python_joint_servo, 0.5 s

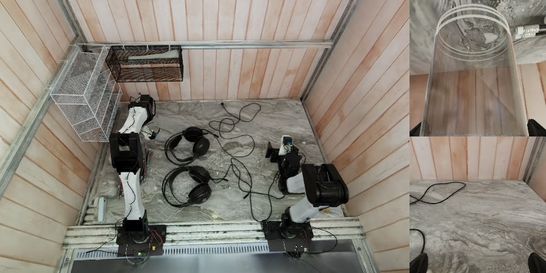R joints -1 90 12 67 4 -2, 365 -327 98, 97 -10 -21, -9 -100 3, 94. L joints -1 128 111 -65 -42 104, 465 411 106, 11 67 -73, -98 19 3, 92. Camera -192 46 986, 57 -1 -82, -3 -100 0
right.servo_j([-0.026, 1.570, 0.204, 1.175, 0.073, -0.030])
right.gripper.move(0.094)
left.servo_j([-0.021, 2.228, 1.929, -1.132, -0.733, 1.812])
left.gripper.move(0.092)

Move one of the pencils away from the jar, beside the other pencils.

left.servo_j([-0.123, 2.202, 2.183, -1.507, -0.620, 1.659])
left.gripper.move(0.094)
